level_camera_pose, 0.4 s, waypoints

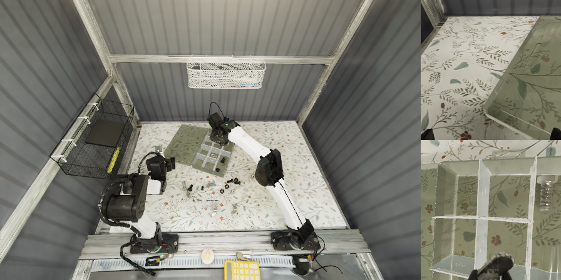R 46 766 636, -8 86 50, 93 24 -27, 18. L -265 797 523, -20 42 89, 98 9 18, 94. Camera 877, 0 77 64, 100 0 0
R512691409492586550593524473018 L434699381480542589598509518094

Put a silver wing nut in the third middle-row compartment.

R510693411492584553593526473000 L434699381480541589598509518094
